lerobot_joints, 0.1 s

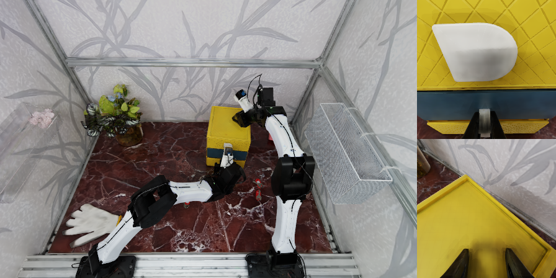R joints 4 123 119 -42 -27 -25, 564 -198 233, 59 49 -64, 64 -77 0, 45. L joints -59 138 96 16 -52 -19, 417 -145 111, 96 -9 -28, -10 -99 -2, 12. Camera -108 -49 898, 63 -1 -78, 0 -100 1
{"right_j1.pos": 3.9, "right_j2.pos": 122.8, "right_j3.pos": 118.6, "right_j4.pos": -42.3, "right_j5.pos": -27.4, "right_j6.pos": -25.4, "right_grip.pos": 49, "left_j1.pos": -59.2, "left_j2.pos": 137.8, "left_j3.pos": 96.0, "left_j4.pos": 16.3, "left_j5.pos": -51.5, "left_j6.pos": -19.1, "left_grip.pos": 14}

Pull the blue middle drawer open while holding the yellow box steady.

{"right_j1.pos": 3.9, "right_j2.pos": 123.2, "right_j3.pos": 118.0, "right_j4.pos": -43.8, "right_j5.pos": -27.1, "right_j6.pos": -25.7, "right_grip.pos": 50, "left_j1.pos": -63.1, "left_j2.pos": 132.8, "left_j3.pos": 88.0, "left_j4.pos": 17.8, "left_j5.pos": -55.5, "left_j6.pos": -21.7, "left_grip.pos": 0}
